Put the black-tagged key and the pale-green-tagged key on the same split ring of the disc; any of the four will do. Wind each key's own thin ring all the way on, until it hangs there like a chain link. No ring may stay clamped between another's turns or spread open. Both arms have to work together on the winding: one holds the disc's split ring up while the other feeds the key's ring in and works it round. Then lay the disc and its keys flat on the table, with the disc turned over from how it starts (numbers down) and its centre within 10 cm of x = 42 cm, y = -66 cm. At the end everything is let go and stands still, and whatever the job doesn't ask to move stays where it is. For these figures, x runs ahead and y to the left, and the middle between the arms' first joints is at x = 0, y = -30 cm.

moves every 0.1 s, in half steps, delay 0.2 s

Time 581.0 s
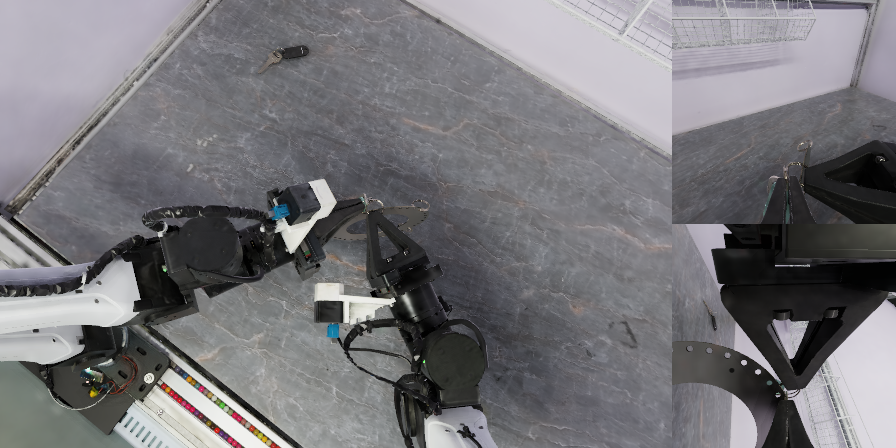C574 R513649294459487590516402493001 L508646296589511545545502411001

R492520499496496501499 L498506501
R492518499496496501499 L497504500
R490518497496496501499 L497504500
R490518497496496501499 L497504500
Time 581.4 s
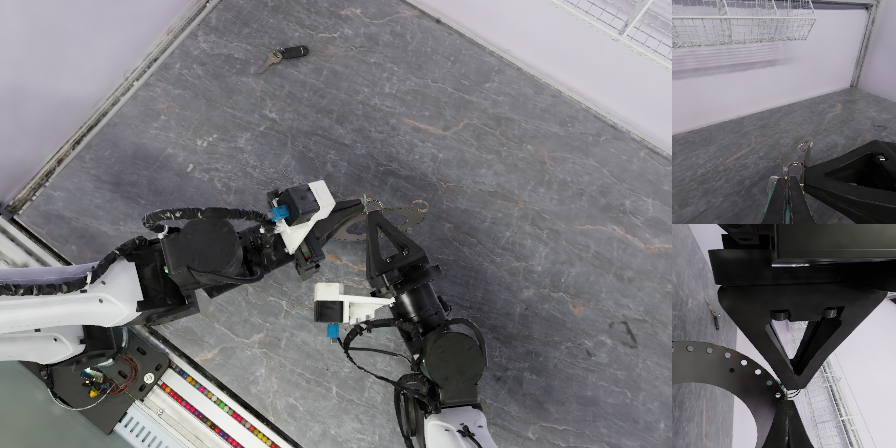C574 R513650294459487590516401494001 L508646296589511545545502411001

R490518497496496501499 L497504500
R493516498
R495512496
R495508496 L502494499
R496508498 L502494499
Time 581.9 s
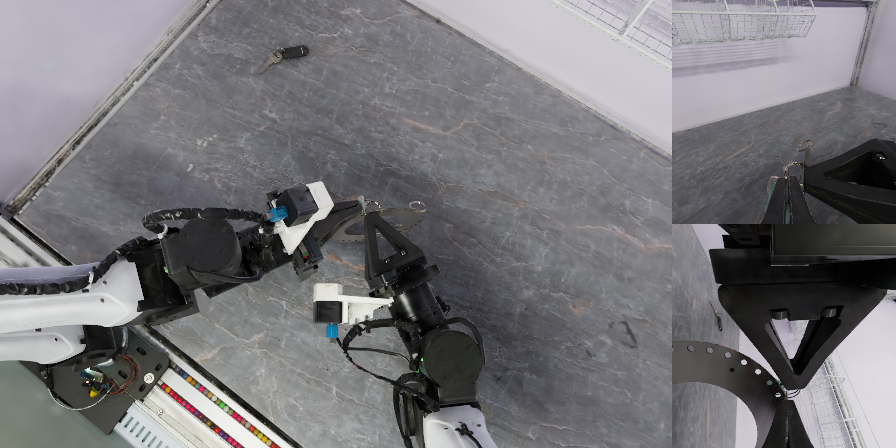C574 R512651294458488590516401495001 L508648296589511545545502411001

R496508498 L502494499
R496508498 L502494499
R496508498 L502494499
R496508498 L502494499
R496508498 L502494499
R496508498 L502494499
R495508496 L502494499
R495508496 L502494499
R496508498 L502496499
R496508498 L500498500
R496508498 L500498500
R496508498 L499500498
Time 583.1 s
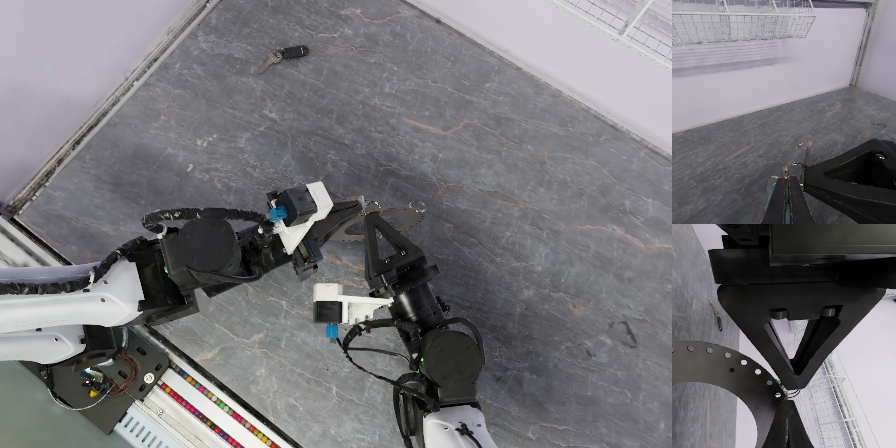C574 R512651294458488590516401495002 L508648296589511544545502410001

R496506498
R496508498
R496508498
R496506498
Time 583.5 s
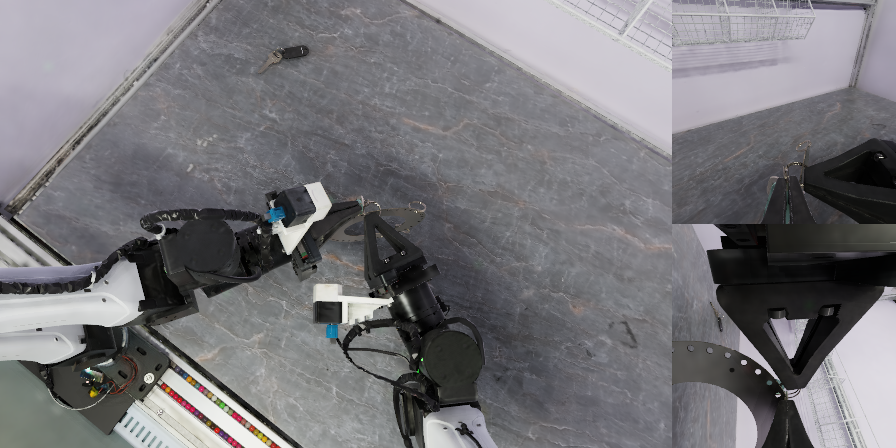C574 R512651294458488590516401495002 L508648296589510544544501410001

R496506498
R496506498
R496508498
R496508498
R496508498
R496508498
R496506498
R496506498
R496506498
R496506498 L502500499500500500514
R496506498 L502500499500500500507
R498506497
R509488499 L484514539498478507500
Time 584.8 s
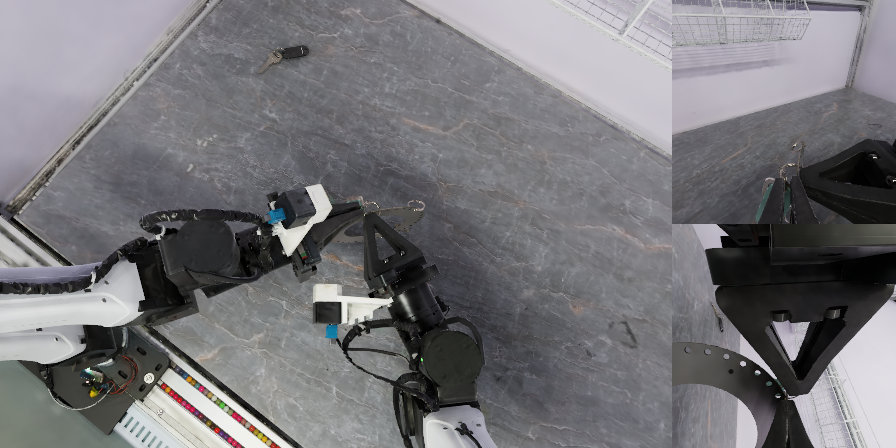C574 R511652293457490590516401497002 L509647293592508539539501408007

R517478503508508501499 L481518546496474508500
R517478503508508501499 L483518545496474508500
R514478502508506501499 L484518542496476508500
R513480501508506501499 L486516538498476507500
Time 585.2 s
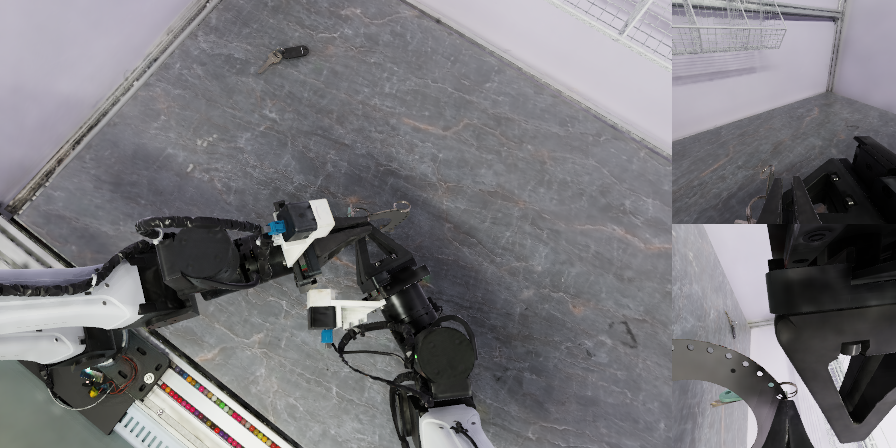C574 R509655293454493589516401500002 L510646290594506533533501406006

R509480499508504501499 L486512532498480504500
R507482500507502500499 L489506525500484503500
R504486499 L493504518498488501500
R502490499 L495502511498492501500
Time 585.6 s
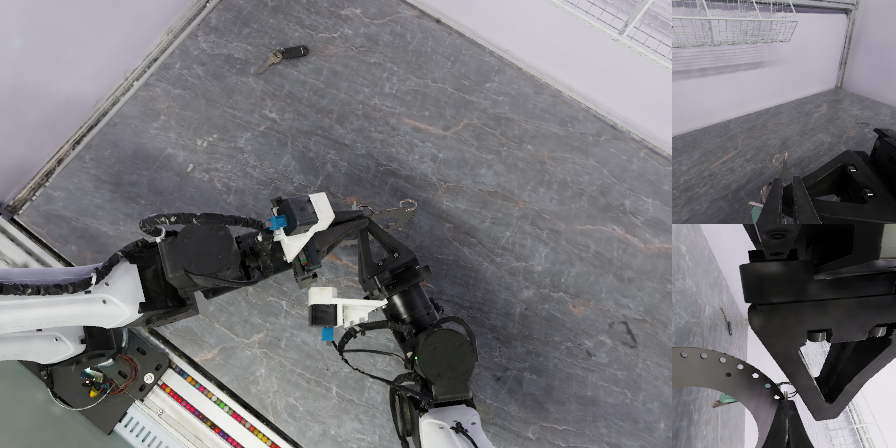C574 R510654293456491589516401498002 L509647293592509538538501408006

R500492500 L498498504
R499492498
R499492498 L500496497
R499494498 L502496496
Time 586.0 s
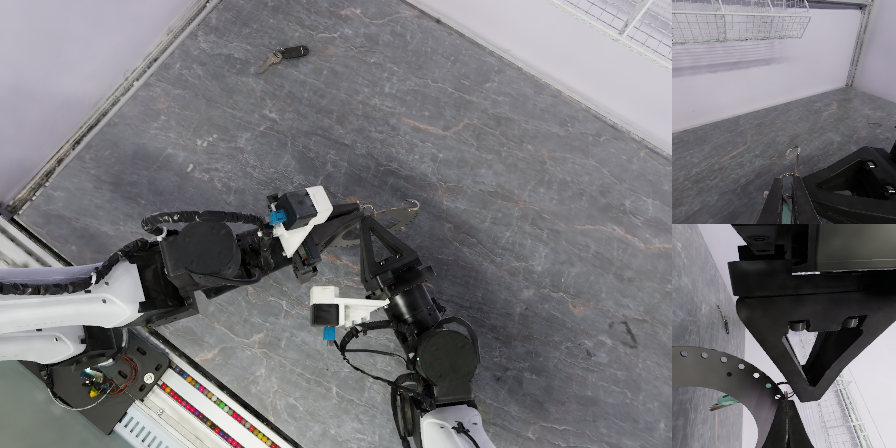C574 R511653293457490590516401497002 L508648295590510543543501410006

R499494498 L502494496
R499494498 L502494496
R499494498 L502494499
R499494498 L502496499
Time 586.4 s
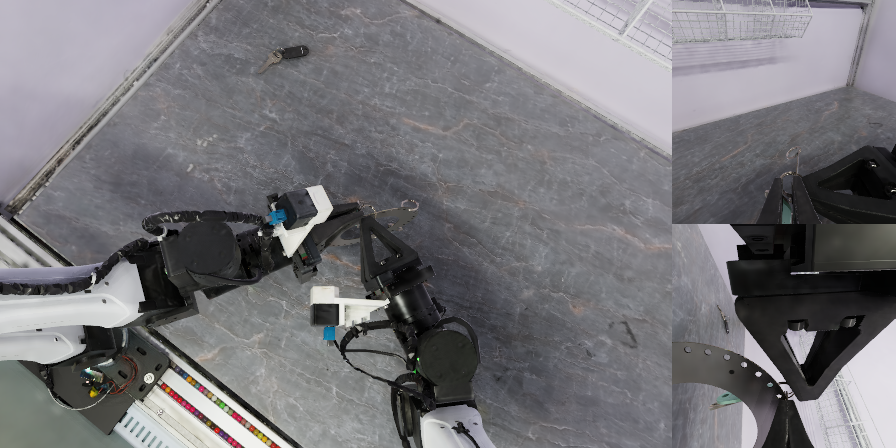C574 R511653293457490590516401497002 L508648295590511543543501410006

R497496500
R496498498
hold
R497502500
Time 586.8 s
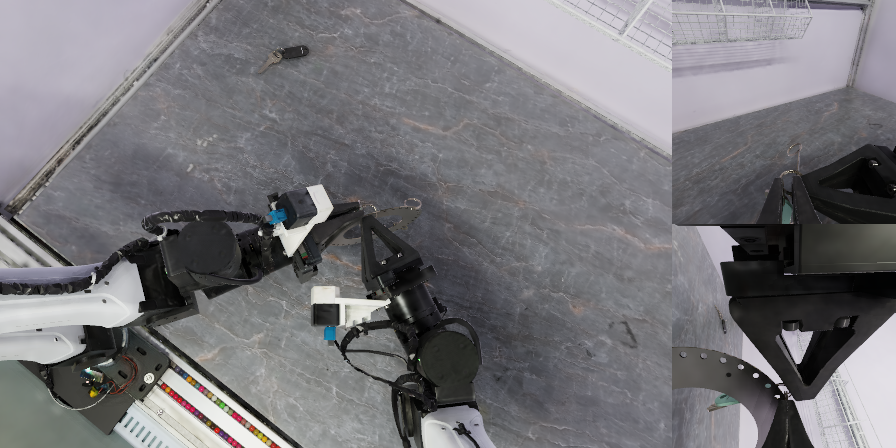C574 R511652293457489590516401496002 L508648295590510543543501410006

R497502500
hold
hold
hold
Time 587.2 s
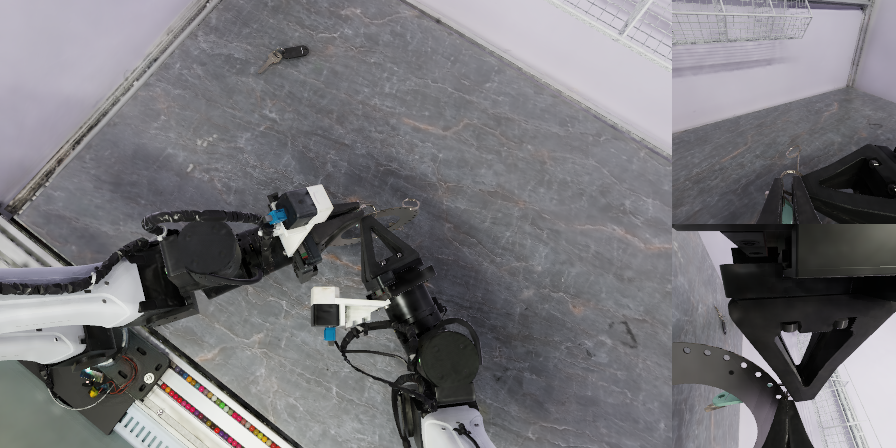C574 R511652293457489589516401496002 L508648295590510543543501410006

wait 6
L496496498497500510500
L490492497491500519500
L488490497488500528500
L488502497484500536500
